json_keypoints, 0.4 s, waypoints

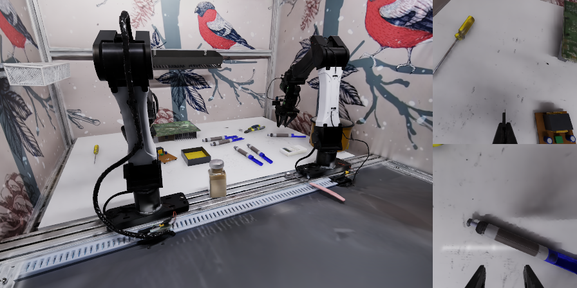R 349 -390 71, 20 8 -98, -7 -99 -10, 39. L 333 300 95, 75 17 -64, 30 -95 9, 3. Camera -511 336 390, 85 -37 -37, -40 -92 0
{"right": {"points": [325.0, -400.2, 188.4, 350.6, -360.7, 74.1, 346.6, -419.5, 68.2]}, "left": {"points": [243.3, 278.5, 171.6, 336.4, 288.7, 95.6, 329.6, 310.3, 93.6]}}

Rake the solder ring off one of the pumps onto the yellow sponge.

{"right": {"points": [316.1, -424.8, 186.8, 343.9, -368.7, 80.2, 364.3, -424.2, 73.0]}, "left": {"points": [242.9, 278.6, 171.5, 335.4, 290.1, 95.3, 329.5, 309.1, 93.5]}}
